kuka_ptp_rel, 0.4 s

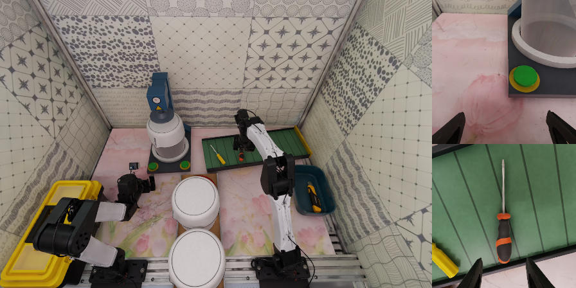R joints 14 134 126 -69 5 20, 501 -200 97, 24 -3 -97, -13 -99 0, 50. L joints -7 89 21 40 -10 -4, 370 288 57, 87 6 -49, 7 -100 0, 92. Camera -110 -44 889, 63 -2 -77, -2 -100 1

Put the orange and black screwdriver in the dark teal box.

R: PTP_REL {A1 0.02, A2 -0.03, A3 -0.11, A4 -0.04, A5 0.01, A6 0.02}
R: GRIP(51.0)
